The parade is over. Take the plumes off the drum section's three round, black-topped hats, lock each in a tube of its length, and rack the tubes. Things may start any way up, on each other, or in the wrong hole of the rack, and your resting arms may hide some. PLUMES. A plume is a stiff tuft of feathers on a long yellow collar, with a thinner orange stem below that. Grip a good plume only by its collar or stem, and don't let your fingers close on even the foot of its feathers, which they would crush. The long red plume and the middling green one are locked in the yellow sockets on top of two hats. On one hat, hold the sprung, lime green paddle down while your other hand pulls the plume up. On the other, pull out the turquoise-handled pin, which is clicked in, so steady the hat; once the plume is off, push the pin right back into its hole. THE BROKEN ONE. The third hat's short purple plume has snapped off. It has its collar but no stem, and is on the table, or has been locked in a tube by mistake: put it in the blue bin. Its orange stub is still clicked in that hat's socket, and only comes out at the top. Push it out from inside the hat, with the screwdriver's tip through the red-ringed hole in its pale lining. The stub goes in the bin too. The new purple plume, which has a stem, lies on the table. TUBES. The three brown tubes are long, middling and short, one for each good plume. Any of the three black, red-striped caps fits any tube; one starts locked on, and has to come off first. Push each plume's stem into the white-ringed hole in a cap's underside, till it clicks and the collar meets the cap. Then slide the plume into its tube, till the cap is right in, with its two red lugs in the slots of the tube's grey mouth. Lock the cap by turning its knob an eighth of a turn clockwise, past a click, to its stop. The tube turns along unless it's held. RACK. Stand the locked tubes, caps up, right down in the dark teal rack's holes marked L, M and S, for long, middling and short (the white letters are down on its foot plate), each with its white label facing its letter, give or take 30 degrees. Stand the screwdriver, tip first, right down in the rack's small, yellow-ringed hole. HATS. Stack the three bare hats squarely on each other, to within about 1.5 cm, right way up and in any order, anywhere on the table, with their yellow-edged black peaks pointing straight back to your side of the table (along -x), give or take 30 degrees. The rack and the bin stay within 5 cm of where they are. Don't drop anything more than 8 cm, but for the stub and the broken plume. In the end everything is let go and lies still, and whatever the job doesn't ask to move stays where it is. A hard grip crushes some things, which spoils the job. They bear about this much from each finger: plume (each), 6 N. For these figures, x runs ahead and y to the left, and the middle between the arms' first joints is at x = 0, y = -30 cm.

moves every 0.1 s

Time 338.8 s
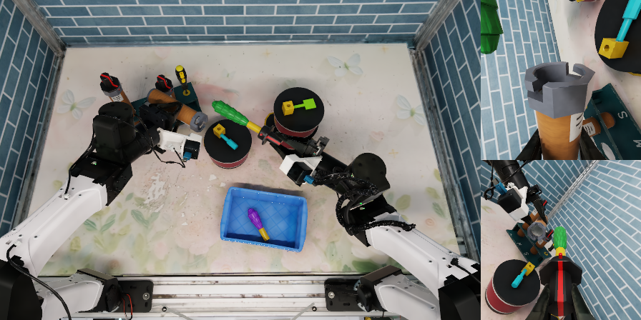C568 R515655325416498555542433561020 L464665349550541576482591463036

R497505493499494497490 L500464518513497495490
R498506494499495497490 L499464518513497495490
R499505496499497498490 L499467515512497496490
R499503498 L499468513511498496490
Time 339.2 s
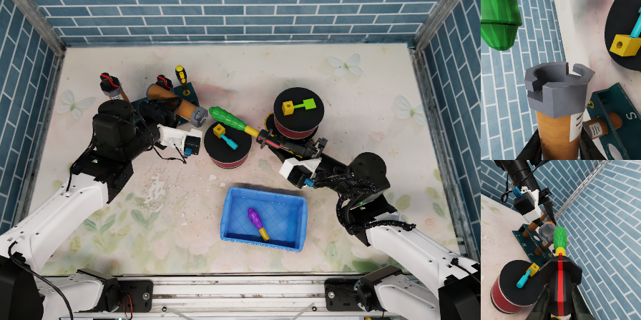C568 R514655324414499551538432563020 L464664351549538578483592465036

R500503499 L499470512510498497490
R500503499 L499471511510498497490
R500503499 L500471511510499497490
R501503499 L499472511509498497490
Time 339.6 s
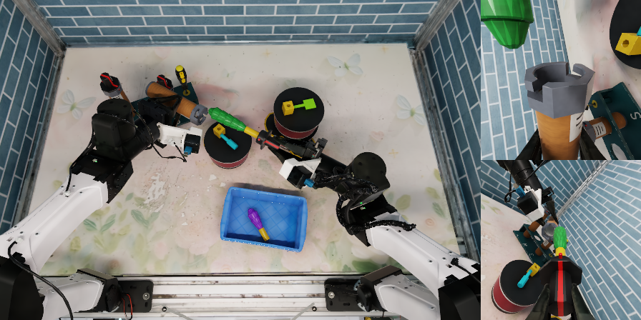C568 R514656324414500551537432563020 L464661352549536579484593467036

R501502500 L500475509508499497490
L500483506506499498490
L500493502503500499490
hold
